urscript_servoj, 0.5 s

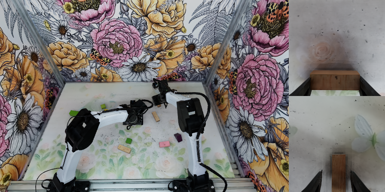R joints 13 131 95 -22 -5 -9, 537 -158 35, 50 22 -84, 40 -92 0, 48. L joints -44 126 90 -36 -17 -42, 379 1 28, 42 0 -91, 0 -100 0, 75. Camera -139 -58 884, 65 -1 -76, -1 -100 0
servoj([0.2338, 2.2808, 1.6620, -0.3802, -0.0921, -0.1492]) # right
rq_move(123) # right
servoj([-0.7732, 2.1934, 1.5764, -0.6296, -0.2936, -0.7267]) # left
rq_move(51) # left

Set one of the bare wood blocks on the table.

servoj([0.2318, 2.3070, 1.6531, -0.3698, -0.0914, -0.1519]) # right
rq_move(126) # right
servoj([-0.7742, 2.2151, 1.5700, -0.6133, -0.2880, -0.7296]) # left
rq_move(162) # left
